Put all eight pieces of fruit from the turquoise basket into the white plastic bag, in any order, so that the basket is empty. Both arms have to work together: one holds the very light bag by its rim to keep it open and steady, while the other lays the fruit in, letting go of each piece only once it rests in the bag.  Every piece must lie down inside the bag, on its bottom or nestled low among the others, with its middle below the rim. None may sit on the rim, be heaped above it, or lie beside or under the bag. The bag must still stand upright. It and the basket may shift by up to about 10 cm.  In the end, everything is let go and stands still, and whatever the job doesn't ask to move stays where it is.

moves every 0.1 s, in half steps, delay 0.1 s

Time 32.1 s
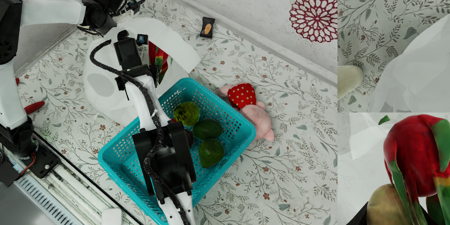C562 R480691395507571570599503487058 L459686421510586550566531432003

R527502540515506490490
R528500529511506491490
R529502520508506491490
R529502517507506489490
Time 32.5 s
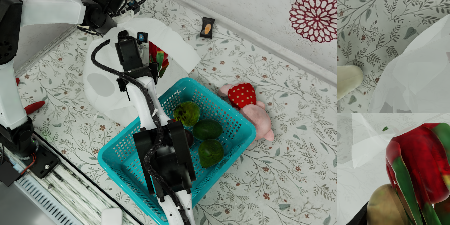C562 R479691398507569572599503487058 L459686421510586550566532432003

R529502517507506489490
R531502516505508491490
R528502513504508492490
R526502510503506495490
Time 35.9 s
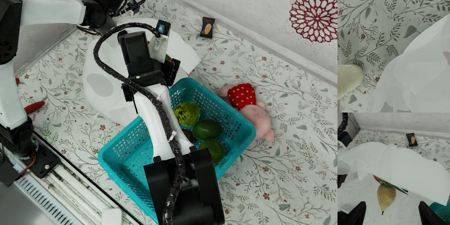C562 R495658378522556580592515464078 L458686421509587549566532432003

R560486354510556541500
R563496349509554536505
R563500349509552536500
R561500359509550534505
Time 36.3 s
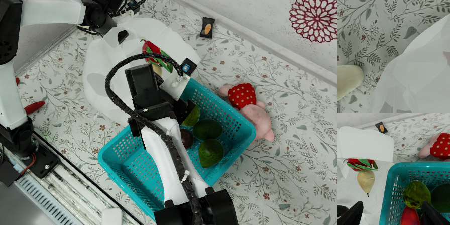C562 R506662353535562570575526439085 L458686421509586550566532432003

R556502365508548532500
R546502385507540528500
R544504398504536525500
R528496436507526518500
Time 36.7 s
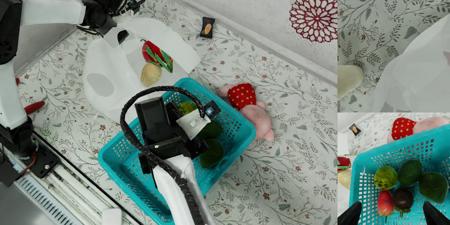C562 R515666331541567562556534425089 L458686421509586550566532432003

R515490467506516511500
R504484489506508508500
R501482494507504505500
R501482494505502503500
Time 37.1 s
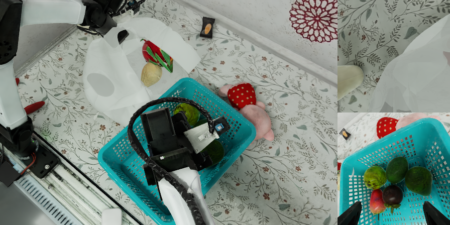C562 R518668325543569558548537420089 L459686422509586550566532432003

R500482497505502503500
R500484497505500503500
R499486498
R500492500
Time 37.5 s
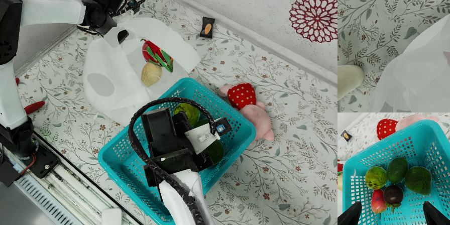C562 R518666325542568559547539421089 L459686422509586550566532432003

hold
hold
hold
R497504500
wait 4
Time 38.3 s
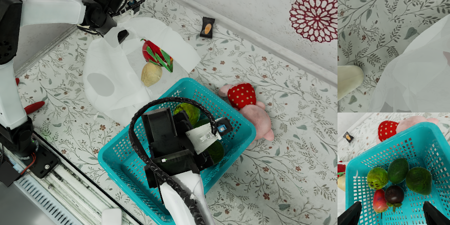C562 R518665325542568560547540421089 L459686422509586550566532432003

R493536516
R490568532
R482598545500500500495
R475606551503500500495
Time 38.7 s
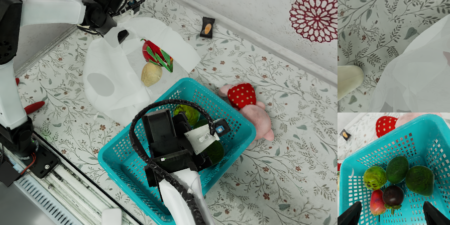C562 R518672326542570558547538420088 L459686422509586550566532432003

R472584554508500501500
R472564554513500503500
R477542547514502501500
R482532538513502500500
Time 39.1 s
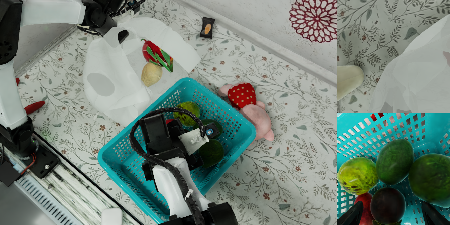C562 R515689332542571556547536419085 L459686422509586550566532432003

R489516527510502500500
R492504519510502500500
R497498513507502499500
R498498510506502498500
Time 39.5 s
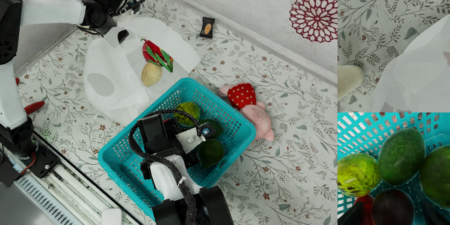C562 R513691334541570558547539420085 L459686422509586550566532432003

R499500506
R499502506
R500502503
hold
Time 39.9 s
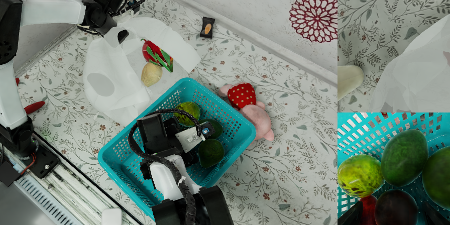C562 R513691335542569559547540421085 L459686422509586550566532432003

hold
hold
hold
hold
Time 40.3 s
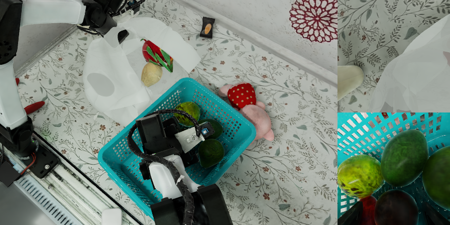C562 R513691335543568559546540421085 L459686422509586550566532432003

hold
R498500501500500500460
R498500501500500500460
R498500501500500500466
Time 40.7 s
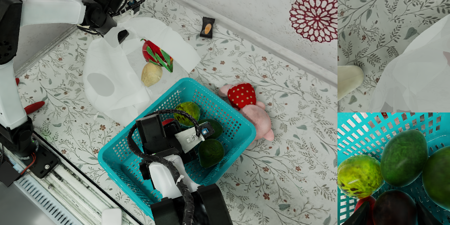C562 R513691335543568559546540421059 L459686422509586550566532432003

R498498501500500500480
R500498503500500500480
R500498503500500500480
R506464488500496500490
R513430474500490500490
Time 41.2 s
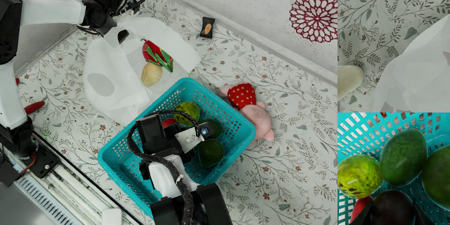C562 R513691335543568559547539421053 L459686422509586550566532432003

R516376466502484499490
R515340462502478499490
R494344487496472495490
R467356516492466493490
